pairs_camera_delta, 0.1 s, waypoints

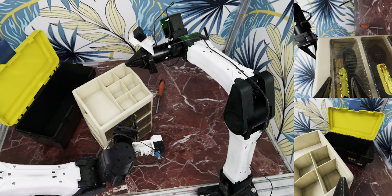R -60 -117 687, -94 27 20, -10 -81 58, 0. L -48 77 648, 19 -67 71, -4 72 69, 33. Camera 774, 0 -60 -80

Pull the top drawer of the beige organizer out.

R: position x=+2 y=+6 z=+11 rotation rx=-1.9 ry=+3.6 rz=-0.3 | L: position x=-4 y=+1 z=+4 rotation rx=+0.6 ry=-1.4 rz=-0.5 grip=+1
